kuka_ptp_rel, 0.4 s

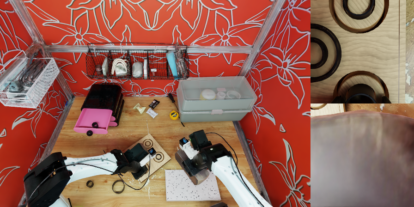R joints 19 66 50 -61 -3 -14, 207 -225 123, 20 13 -97, 54 -84 0, 65. L joints -53 99 54 -23 0 0, 221 11 34, 23 -29 -93, -79 -61 0, 41. Camera -74 -65 877, 66 2 -75, 2 -100 -1

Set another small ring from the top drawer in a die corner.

R: PTP_REL {A1 2.14, A2 0.78, A3 0.61, A4 0.31, A5 0.53, A6 2.06}
R: GRIP(24.2)
L: PTP_REL {A1 2.30, A2 -4.59, A3 4.92, A4 -10.14, A5 0.41, A6 -0.22}
L: GRIP(41.3)
